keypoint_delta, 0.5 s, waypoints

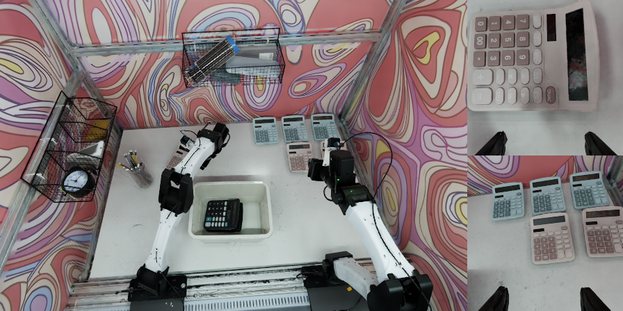R 286 764 482, -4 58 81, 99 11 -3, 55. L -178 934 617, -47 84 28, 44 -5 89, 63. Camera 997, -2 83 56, 100 2 0

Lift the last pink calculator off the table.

R500500500495501500504502500 L499509496493504494490492485
